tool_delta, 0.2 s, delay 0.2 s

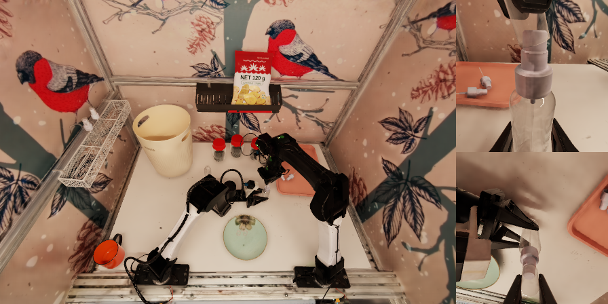R 200 758 491, 1 100 -2, 88 0 47, 16. L 200 867 486, 100 -2 4, 4 1 -100, 34. Camera 916, 2 75 66, 100 -3 0

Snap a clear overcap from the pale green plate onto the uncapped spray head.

R488500497500501499485 L496499499502498499479
